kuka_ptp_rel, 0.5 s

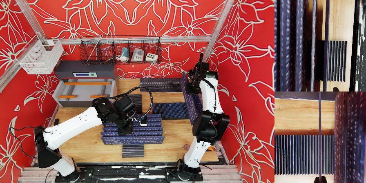R joints -13 107 109 -71 -5 -14, 418 -391 214, 38 0 -93, 2 -100 1, 2. L joints -57 95 93 -69 11 30, 172 -23 210, 2 -39 -92, -100 -3 -1, 27. Camera -125 -60 873, 64 1 -76, -1 -100 -2

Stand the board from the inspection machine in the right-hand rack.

R: PTP_REL {A1 -0.39, A2 -0.60, A3 -4.72, A4 2.70, A5 0.10, A6 -0.27}
R: GRIP(0.0)
L: PTP_REL {A1 -0.71, A2 -0.20, A3 -4.01, A4 3.08, A5 -0.36, A6 0.00}
L: GRIP(27.9)
